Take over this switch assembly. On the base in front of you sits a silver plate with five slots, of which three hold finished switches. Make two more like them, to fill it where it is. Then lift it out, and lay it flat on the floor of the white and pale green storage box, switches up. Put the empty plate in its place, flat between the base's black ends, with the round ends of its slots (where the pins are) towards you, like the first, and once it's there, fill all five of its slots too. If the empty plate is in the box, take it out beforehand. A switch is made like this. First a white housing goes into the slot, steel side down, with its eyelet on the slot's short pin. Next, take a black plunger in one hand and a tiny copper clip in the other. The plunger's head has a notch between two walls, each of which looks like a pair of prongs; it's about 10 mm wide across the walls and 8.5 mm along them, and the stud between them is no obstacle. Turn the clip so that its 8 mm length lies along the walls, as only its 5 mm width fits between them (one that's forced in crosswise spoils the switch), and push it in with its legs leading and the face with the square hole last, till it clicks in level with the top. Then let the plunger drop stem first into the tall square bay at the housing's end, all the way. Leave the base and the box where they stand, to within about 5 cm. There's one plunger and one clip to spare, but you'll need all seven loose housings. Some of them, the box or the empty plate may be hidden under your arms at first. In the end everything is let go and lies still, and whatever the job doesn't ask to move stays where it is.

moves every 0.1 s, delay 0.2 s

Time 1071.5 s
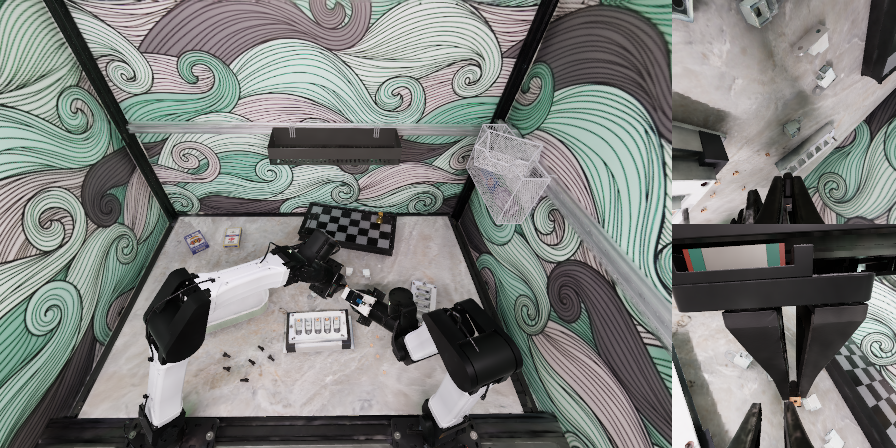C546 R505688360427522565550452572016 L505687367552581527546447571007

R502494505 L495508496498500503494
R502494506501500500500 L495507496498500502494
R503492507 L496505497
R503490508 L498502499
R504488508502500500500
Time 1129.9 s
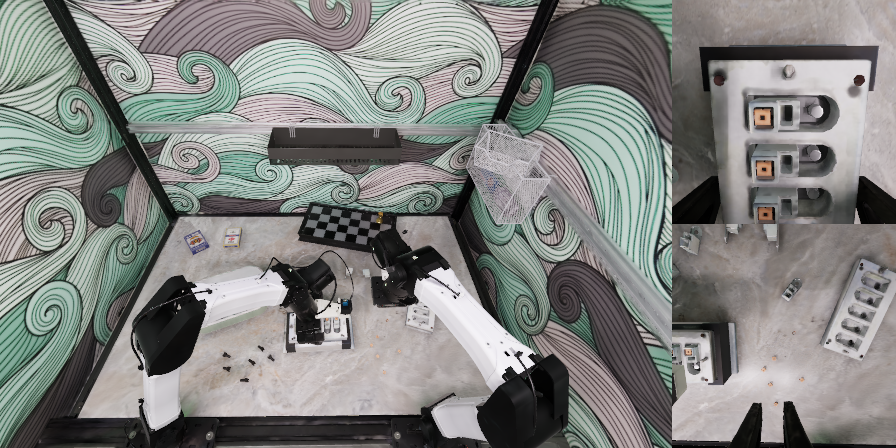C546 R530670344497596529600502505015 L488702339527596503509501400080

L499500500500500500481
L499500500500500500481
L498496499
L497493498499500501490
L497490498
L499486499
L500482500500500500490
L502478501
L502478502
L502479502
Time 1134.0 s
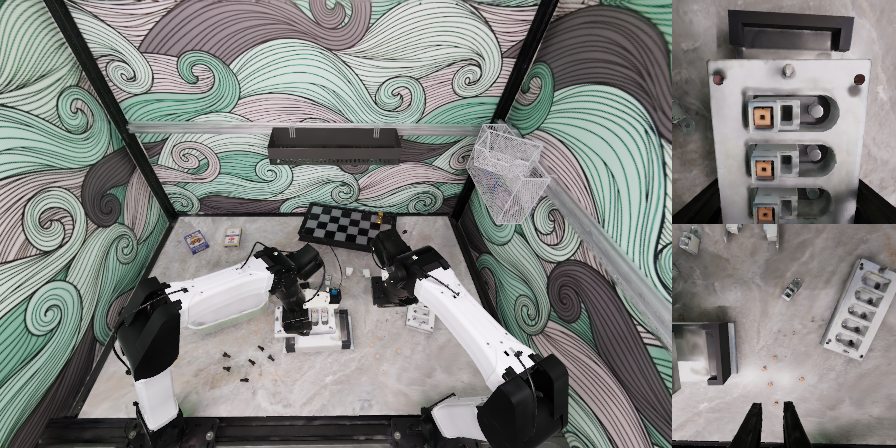C546 R530670344497596529600501505015 L476686342524597503516499401080

L471482506
L471485507499500500490
L468484511500499498490
L463482515501498497490
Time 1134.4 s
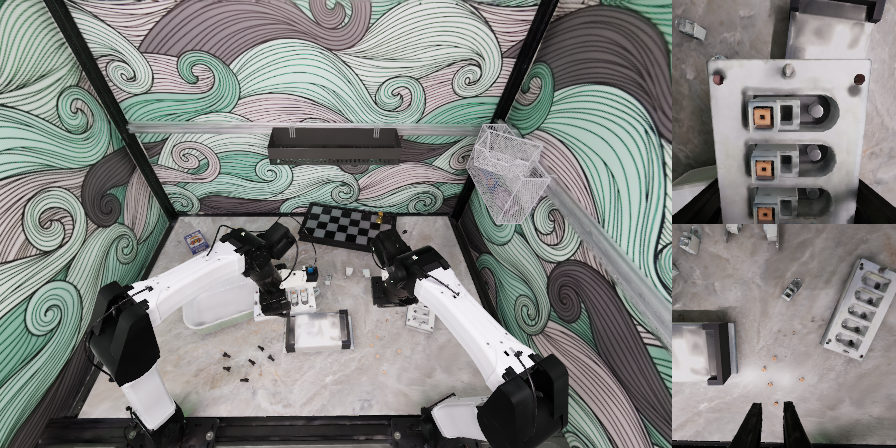C546 R530670344497596529600501505015 L465680347523597504522499402080

L468484513502498498490
L467489511502498499490
L466494510501499499490
L461496512500498499490
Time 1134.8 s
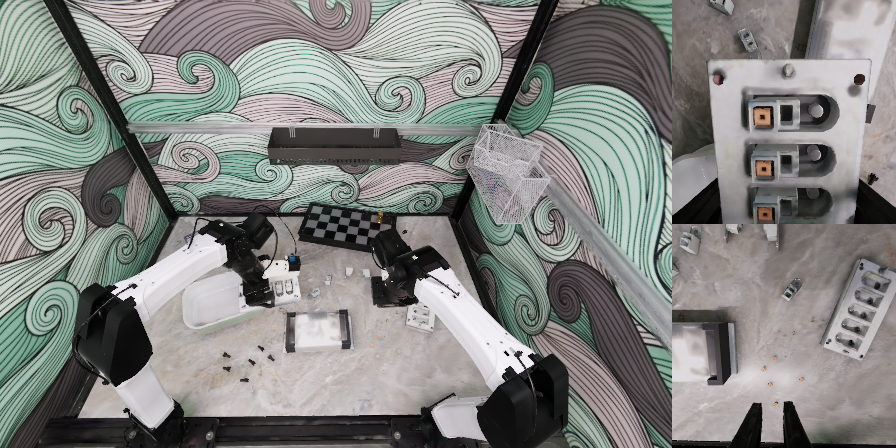C546 R530670344497596529600501505015 L454677353526596508526501404080

L466497510
L466501510500499500490
L466505509500499500490
L463508511501499500490
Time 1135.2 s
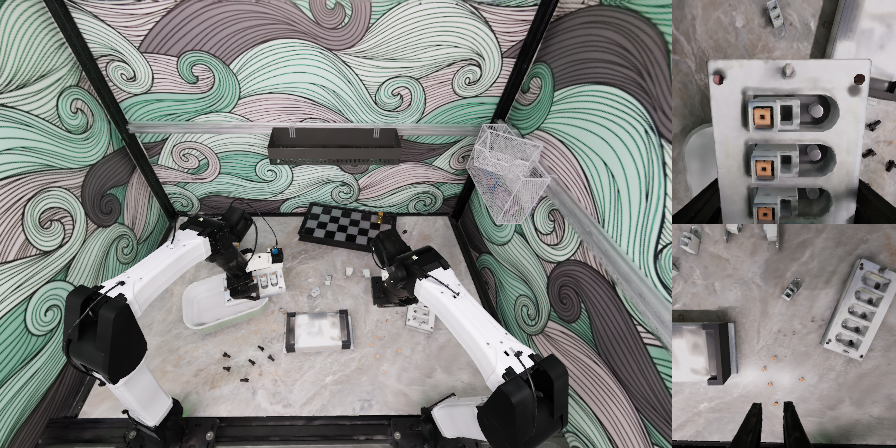C546 R530670344497596529600501505015 L443677358525596511531502405080

L468506510
L469510511501498499490
L470515510500499499490
L467521509499498499490
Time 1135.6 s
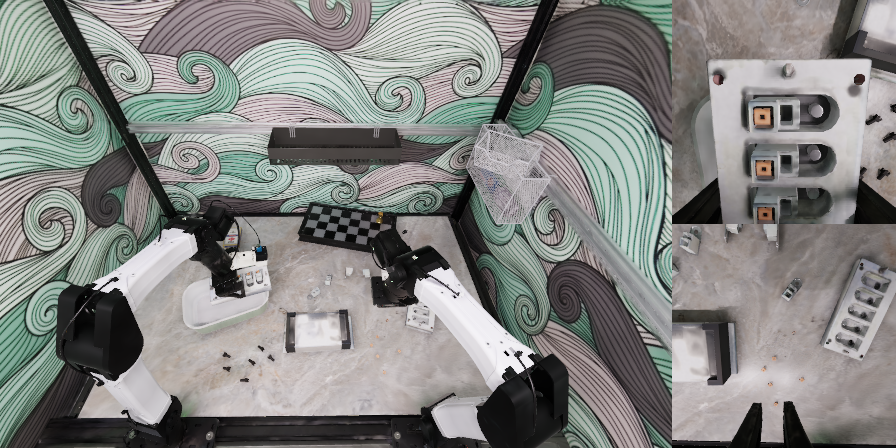C546 R530670344497596529600501505015 L432680361524596512535503406080

L473519507
L479528504497498500490
L485537502496498500490
L492543499495499499490
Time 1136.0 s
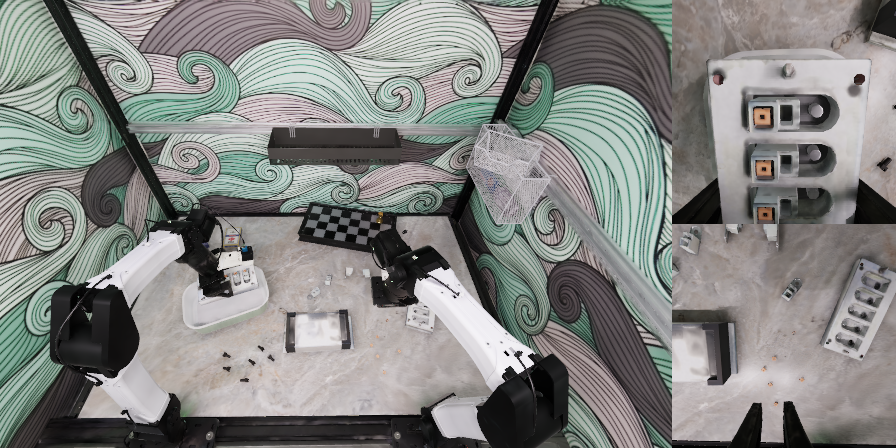C546 R530670344497596529600501505015 L422685364524596515538505408080

L495544499495500499490
L496538502497500499490
L498531504
L498526503
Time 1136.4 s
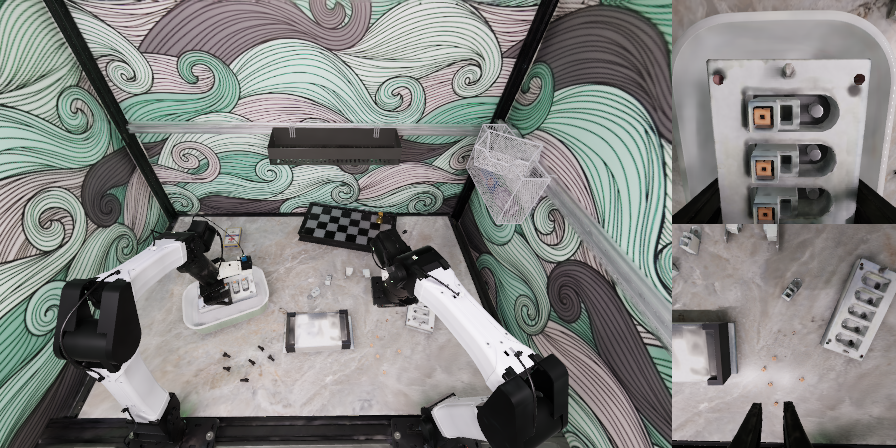C546 R530670344497596529600501505015 L421696362523597511538502408080

L498519501
L498518499
L498518498497500499490
L498519497496500499490
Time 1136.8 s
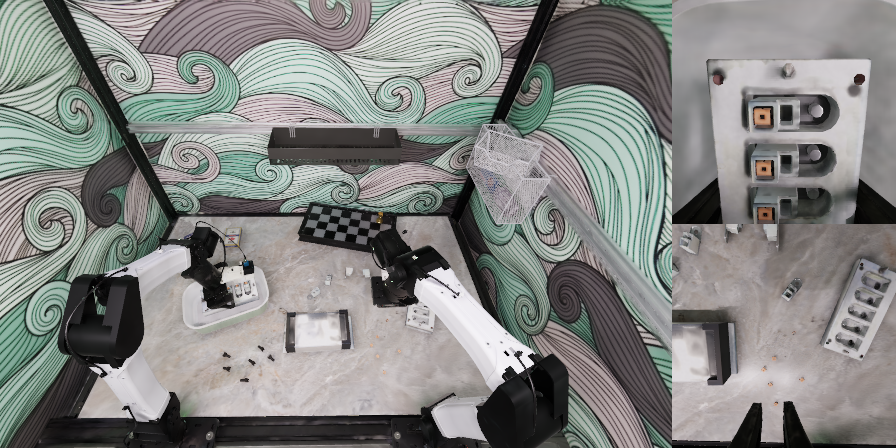C546 R530670344497596529600501505015 L421700364523596514538504408080

L498520496495500499490
L498519496495500499490
L498519496496500499490
L498517495496500499490
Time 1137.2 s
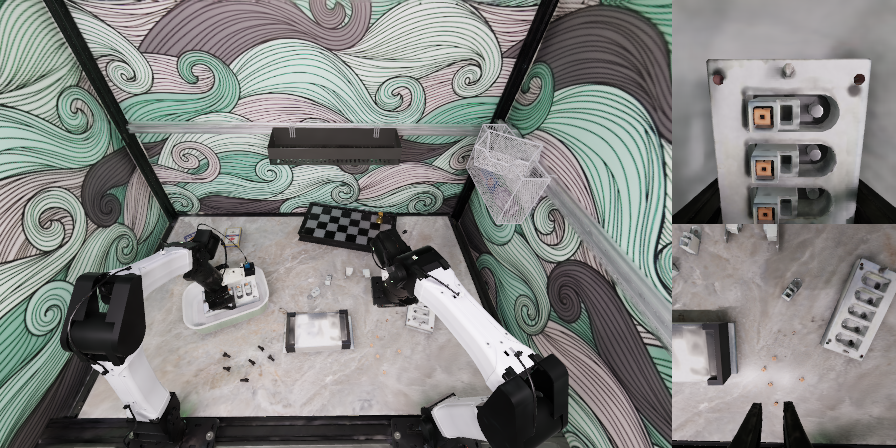C546 R530670344497596529600501505015 L421704364523596514538504408080

L498514495496500499490
L498511495495500499490
L498510495495499499490
L498510495495499499490
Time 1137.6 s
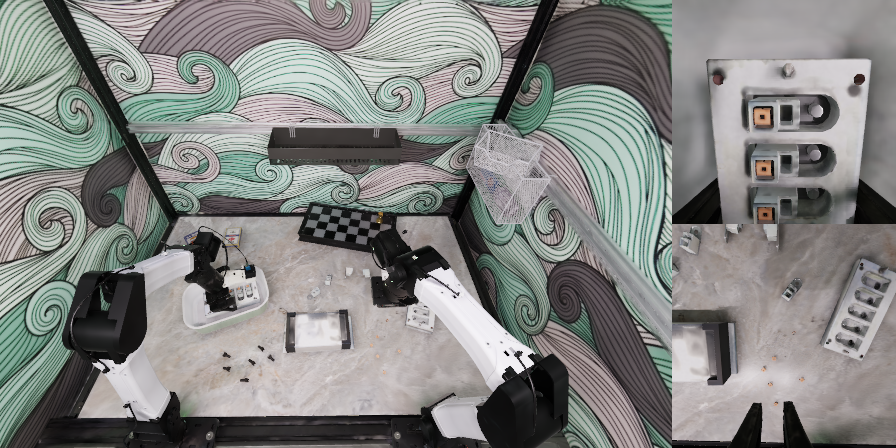C546 R530670344497596529600501505015 L421705364523596514538505408080

L498508495496500499490
L499504496
L500501497
L501500497
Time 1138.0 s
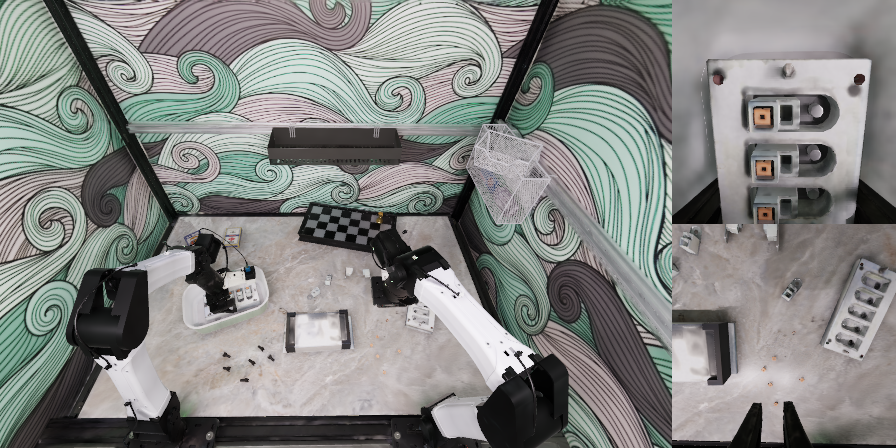C546 R530670344497596529600501505015 L420708364524596512539502408080

L501500497
hold
hold
hold
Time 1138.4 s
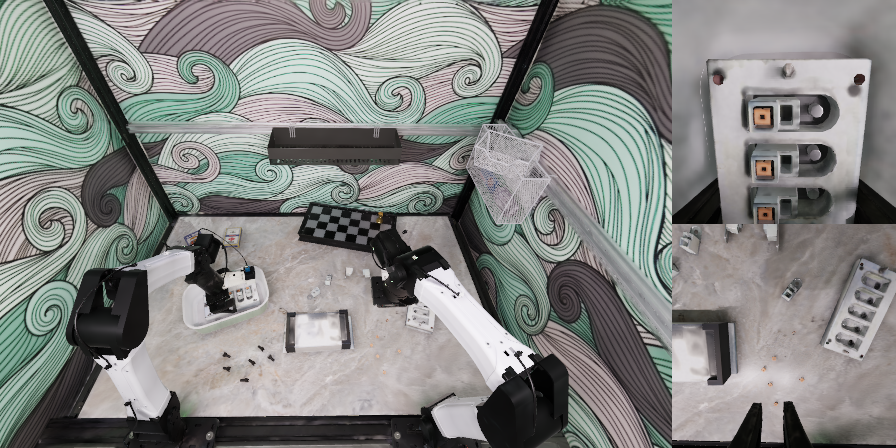C546 R530670344497596529600501505015 L421708364524596512538501408080

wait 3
L500503502
L500506503501500500490
L500508503
L500510502
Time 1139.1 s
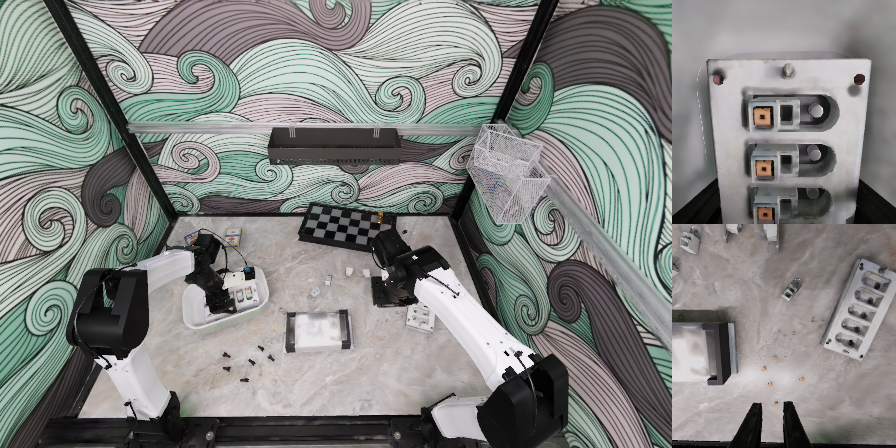C546 R530670344497596529600501505015 L421709363524596510538500408080

L500510502
L500510501500500500490
L500507501
L500506501
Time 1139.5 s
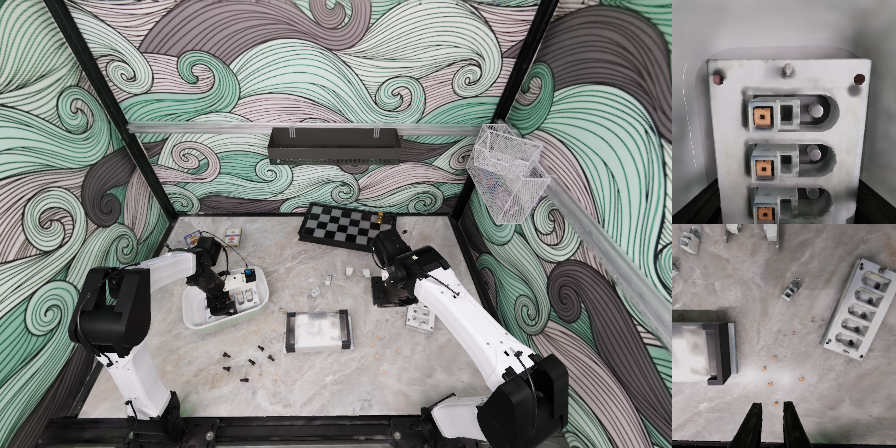C546 R530670344497596529600501505015 L421711363525596510538500408080

L499506500
L499506500
L499506500
L499506500
L499506500
L499506500
L499506500
L499506500
L499506500
L499506500
L499506500
L499506500500499501514
L499506500500499501512
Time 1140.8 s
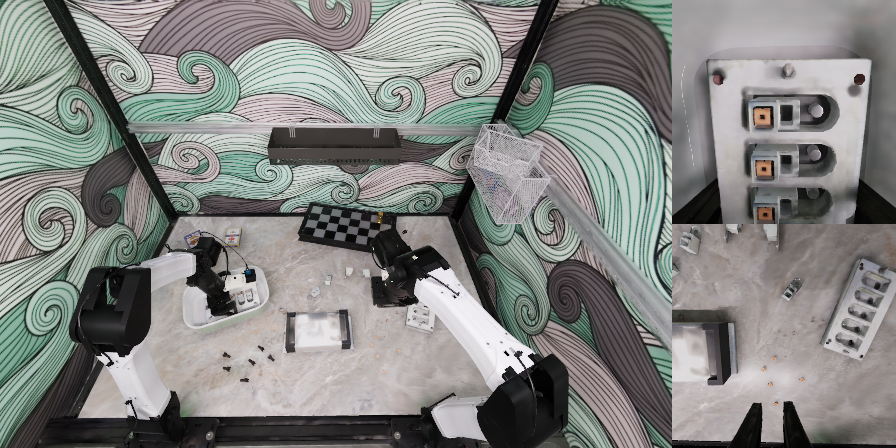C546 R530670344497596529600501505015 L421711363525596510538500408080

L499506500500499501510
L498503496
L498501495
L498500495
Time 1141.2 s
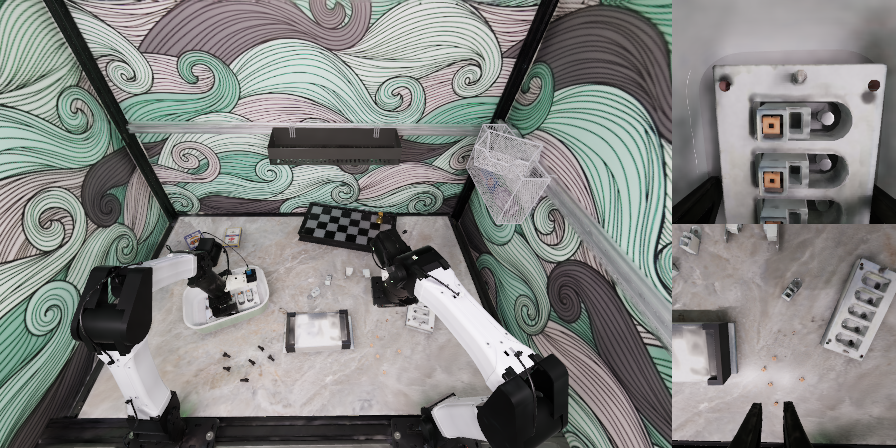C546 R530670344497596529600501505015 L421712365526596513538502408090

L498500496
L497500496
L497500496
L498500496
L499500497
hold
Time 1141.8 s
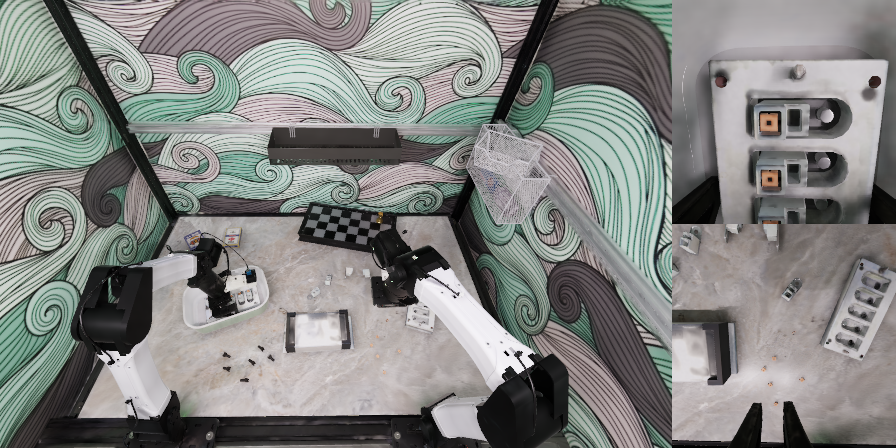C546 R530670344497596529600501505015 L421712364525596512539501408090

hold
hold
R512499509501502501519 L499490494498501500500
R524497518501505502519 L499480489495501500500
R524497518501505502510 L500478491496501500500
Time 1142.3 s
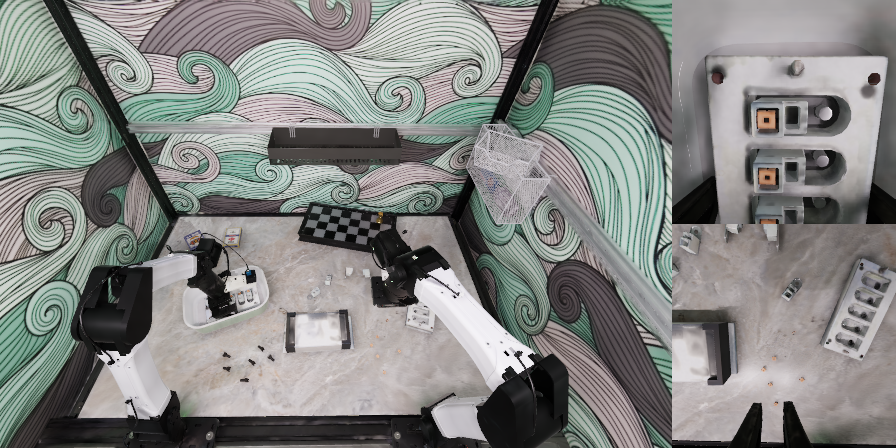C546 R530670344497596529600502506023 L421713363524596511539500408090

R526501520502504501519 L500472496
R527506519502503500519 L501469498
R533510522502504499510 L501466499
R527510518501503499500 L502471499
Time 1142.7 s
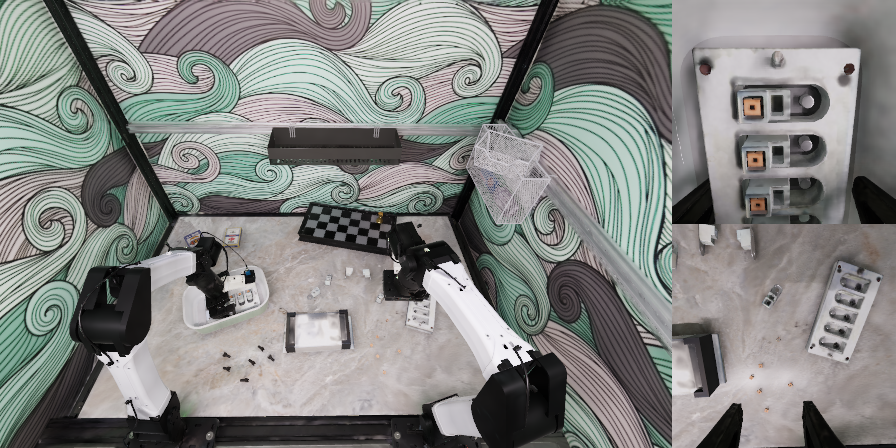C546 R539671350498596529600503497051 L420709361523597506539496408091

R526516516500503499520 L503470504503501498500
R527521514499503499520 L503469509505501498500
R533527514498505499510 L503465515508501498500
R524522511499503500500 L503470513508501498500
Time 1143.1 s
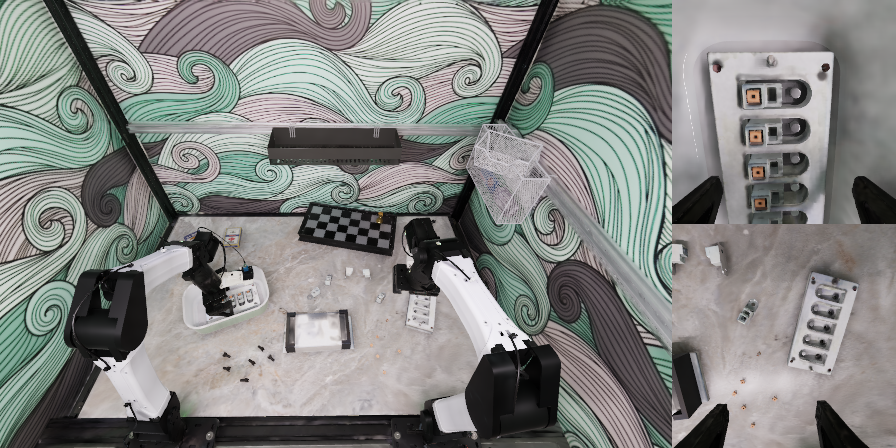C546 R549674355501596528600502491070 L420703360523597504539495408091

R520524512500503500520 L503477509507501498500
R519528514501504500520 L503484506505501498500
R525535515501506500510 L503487506504501498500
R519528512501504500500 L503487507505501498500
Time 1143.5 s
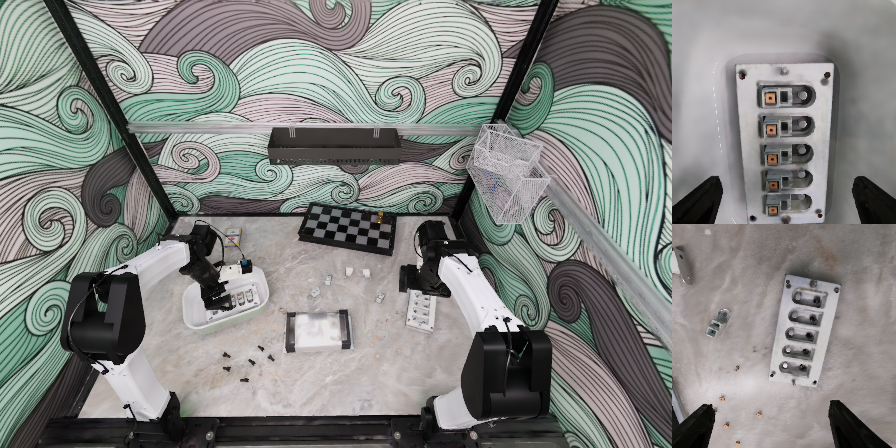C546 R556682359503596526599501485089 L420699362523597507539498408091

R516528512502504500500 L503487508505500498500
R512528512503504500500 L503488508505501498500
R513533510501505500500 L503490506504501498500
R512532508501505500500 L502495504
